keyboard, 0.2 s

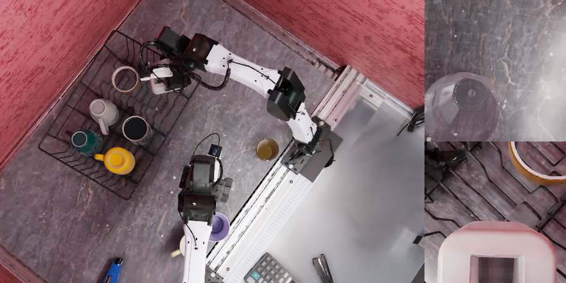R -136 1181 367, -46 88 -12, -23 1 97, 54. L -9 1171 72, 10 94 33, 96 0 -29, 94. Camera 1352, 0 99 15, 100 0 0

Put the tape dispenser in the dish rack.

R> a13 f12 s10 q2 x40
